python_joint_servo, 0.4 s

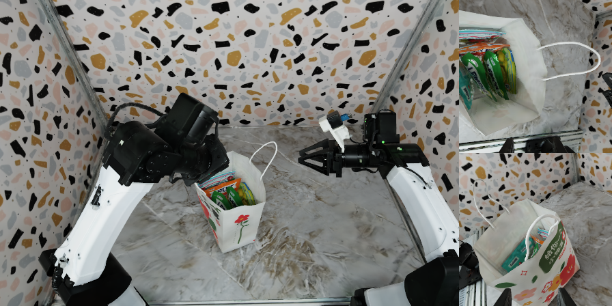R joints 0 83 82 -49 -69 -24, 317 -141 337, 22 94 -27, 87 -31 -37, 36. L joints -44 94 134 -90 -1 -64, 249 72 399, 47 -43 -77, 20 -80 57, 28. Camera -115 58 883, 63 -1 -77, -2 -100 0
right.servo_j([0.008, 1.448, 1.438, -0.853, -1.210, -0.426])
right.gripper.move(0.036)
left.servo_j([-0.766, 1.646, 2.338, -1.579, -0.013, -1.109])
left.gripper.move(0.028)

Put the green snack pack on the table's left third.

right.servo_j([0.012, 1.449, 1.445, -0.869, -1.231, -0.429])
left.servo_j([-0.768, 1.633, 2.335, -1.594, -0.008, -1.115])
